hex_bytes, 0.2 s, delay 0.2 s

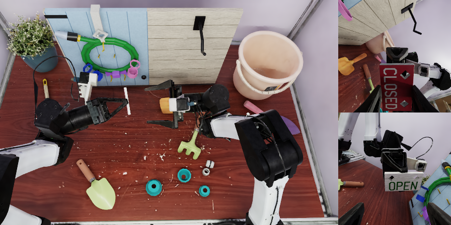R -17 659 345, -99 -5 -12, -9 -48 88, 87. L -96 647 345, 93 -5 37, 13 -89 -43, 43. Camera 861, 5 90 44, 100 -5 0

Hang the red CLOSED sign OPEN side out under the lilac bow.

80080080080080080000C8057FD7FD80E8147FAFFF
